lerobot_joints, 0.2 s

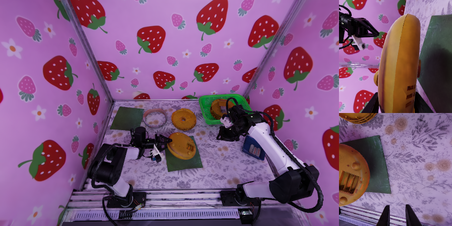R joints 12 79 75 -72 -15 15, 267 -213 187, 19 29 -94, -2 -96 -30, 20. L joints -14 93 29 39 69 105, 269 74 131, 9 -99 -14, -15 12 -98, 45. Camera -118 77 874, 64 -1 -77, -1 -100 0
{"right_j1.pos": 12.1, "right_j2.pos": 79.3, "right_j3.pos": 75.0, "right_j4.pos": -72.0, "right_j5.pos": -14.8, "right_j6.pos": 15.5, "right_grip.pos": 22, "left_j1.pos": -13.9, "left_j2.pos": 92.8, "left_j3.pos": 29.1, "left_j4.pos": 39.2, "left_j5.pos": 68.6, "left_j6.pos": 105.4, "left_grip.pos": 48}

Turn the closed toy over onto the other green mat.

{"right_j1.pos": 12.1, "right_j2.pos": 79.3, "right_j3.pos": 75.0, "right_j4.pos": -72.0, "right_j5.pos": -14.8, "right_j6.pos": 15.5, "right_grip.pos": 22, "left_j1.pos": -7.3, "left_j2.pos": 90.9, "left_j3.pos": 27.0, "left_j4.pos": 47.4, "left_j5.pos": 67.9, "left_j6.pos": 107.3, "left_grip.pos": 0}
